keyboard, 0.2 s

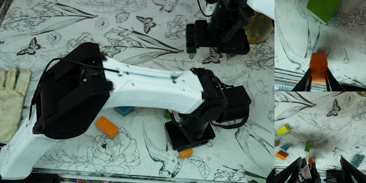R 182 515 449, 1 99 17, 100 0 -2, 89. L 124 665 277, -2 100 1, 96 1 29, 30. Camera 701, 1 83 55, 100 -1 0

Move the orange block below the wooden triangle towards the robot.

R> x1 L> x30
